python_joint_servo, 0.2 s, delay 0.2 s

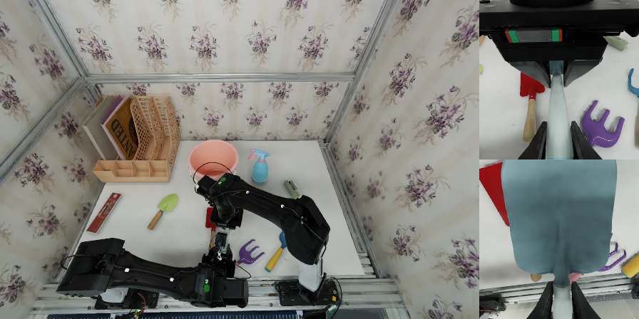R joints 52 107 88 -73 -4 63, 196 -28 119, -6 1 -100, -18 -98 0, 19. L joints -93 98 56 -35 -60 -74, 127 -17 119, 87 -16 -47, -19 -98 -2, 24. Camera -128 -61 875, 65 -2 -76, -2 -100 1
right.servo_j([0.907, 1.867, 1.536, -1.281, -0.066, 1.095])
right.gripper.move(0.019)
left.servo_j([-1.630, 1.706, 0.975, -0.611, -1.054, -1.294])
left.gripper.move(0.024)

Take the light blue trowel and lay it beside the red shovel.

right.servo_j([0.904, 1.867, 1.535, -1.285, -0.072, 1.086])
right.gripper.move(0.052)
left.servo_j([-1.625, 1.708, 0.982, -0.613, -1.053, -1.315])
left.gripper.move(0.000)
